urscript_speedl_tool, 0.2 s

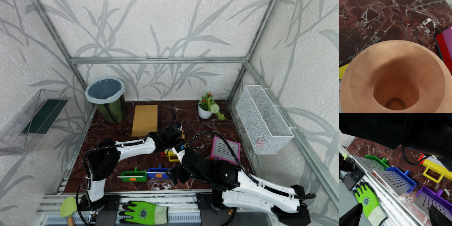R 26 664 226, -61 70 37, 73 32 60, 91. L 58 792 427, 47 74 48, 85 -24 -46, 64. Camera 893, 0 77 64, 100 0 0

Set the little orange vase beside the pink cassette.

speedl(in_tool([0.000, 0.000, 0.000, 0.00, 0.00, 0.00]), a=5) # right
rq_move(0) # right
speedl(in_tool([0.032, 0.073, 0.084, -0.15, 0.34, 0.35]), a=5) # left
rq_move(116) # left
